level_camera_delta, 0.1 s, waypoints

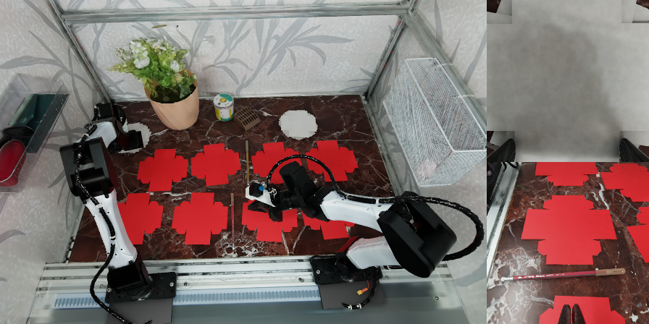R 14 805 347, -84 54 5, 6 0 100, 2. L -462 886 646, -10 92 37, 97 0 26, 79. Camera 903, -1 84 54, 100 2 0

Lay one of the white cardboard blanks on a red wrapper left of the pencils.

R500500500500500499499 L502459497500500500496
